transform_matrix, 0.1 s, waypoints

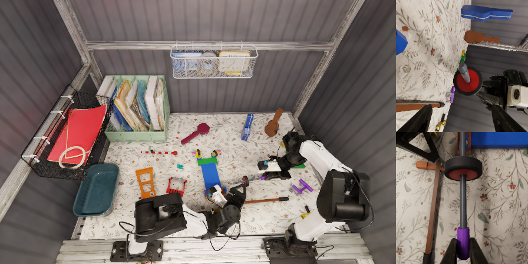R 260 -248 110, -9 49 -87, 99 15 -2, 13. L 193 -123 103, 77 -59 -25, 25 -9 97, 69. Camera -107 67 894, 63 -1 -78, -2 -100 0
right matrix: -0.125 0.988 -0.091 0.260 0.859 0.154 0.489 -0.248 0.497 -0.017 -0.868 0.110; gripper: 0.013
left matrix: 0.587 0.247 0.771 0.193 0.806 -0.086 -0.586 -0.123 -0.078 0.965 -0.250 0.103; gripper: 0.069

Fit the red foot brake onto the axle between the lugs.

right matrix: -0.121 0.989 -0.089 0.260 0.860 0.149 0.488 -0.248 0.496 -0.017 -0.868 0.110; gripper: 0.000
left matrix: 0.598 0.173 0.783 0.174 0.770 -0.396 -0.501 -0.093 0.223 0.902 -0.369 0.122; gripper: 0.065
